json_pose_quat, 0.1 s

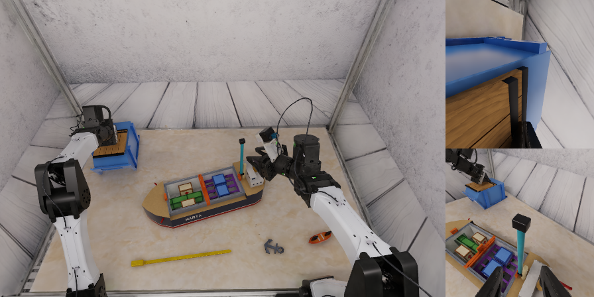R 368 -155 261, 66 67 -35, 72 -69 2, 43. L 618 397 130, 75 11 -65, 65 9 76, 0. Camera -136 -49 865, 66 -1 -75, -2 -100 -1
{"right": {"position": [0.368, -0.155, 0.261], "rotation": [0.214, -0.753, -0.327, -0.529], "gripper": 0.043}, "left": {"position": [0.618, 0.397, 0.130], "rotation": [0.273, 0.596, 0.686, 0.315], "gripper": 0.000}}

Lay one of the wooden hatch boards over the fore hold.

{"right": {"position": [0.368, -0.155, 0.260]}, "left": {"position": [0.616, 0.397, 0.126], "rotation": [0.266, 0.599, 0.689, 0.309]}}
